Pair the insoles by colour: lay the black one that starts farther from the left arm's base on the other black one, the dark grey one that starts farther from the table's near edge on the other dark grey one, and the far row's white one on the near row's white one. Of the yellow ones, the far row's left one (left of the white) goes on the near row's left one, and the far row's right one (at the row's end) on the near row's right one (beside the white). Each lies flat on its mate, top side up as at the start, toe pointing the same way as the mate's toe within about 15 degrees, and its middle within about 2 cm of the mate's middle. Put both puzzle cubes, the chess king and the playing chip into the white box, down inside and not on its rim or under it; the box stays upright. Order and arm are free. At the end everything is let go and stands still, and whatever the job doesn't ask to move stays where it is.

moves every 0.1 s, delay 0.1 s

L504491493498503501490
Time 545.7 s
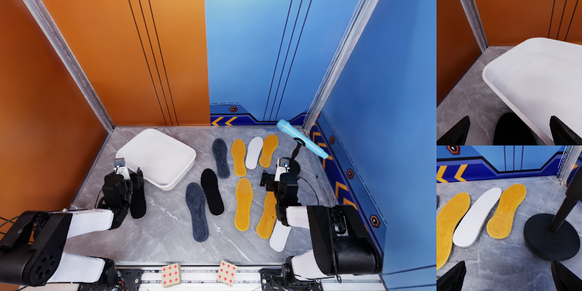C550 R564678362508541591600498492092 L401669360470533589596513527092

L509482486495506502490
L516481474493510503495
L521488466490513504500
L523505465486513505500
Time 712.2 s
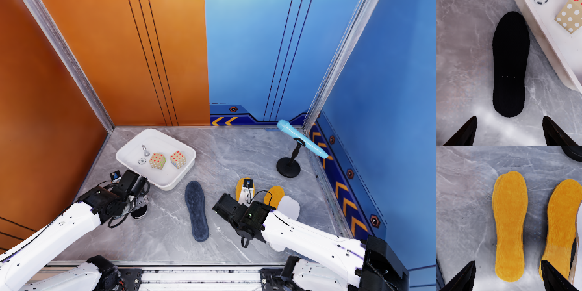C550 R526671319512581557599496485070 L417668324474587542585500553076

hold
hold
hold
hold
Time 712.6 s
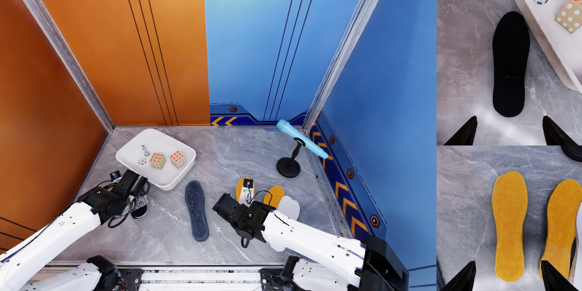C550 R526671319512581557599496485070 L417668324474587542585500553076

hold
hold
hold
hold
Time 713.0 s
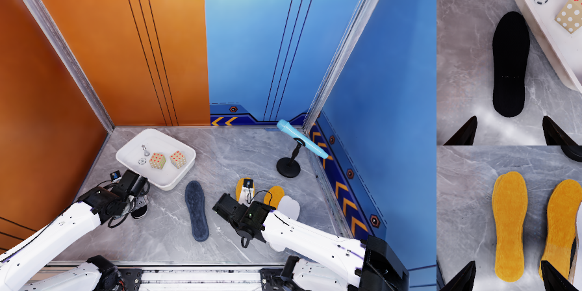C550 R526671319512581557599496485070 L417668324474587542585500553076

hold
hold
hold
hold
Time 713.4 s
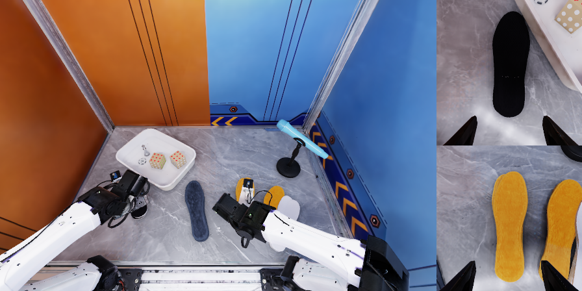C550 R526671319512581557599496485070 L417668324474587542585500553076

done
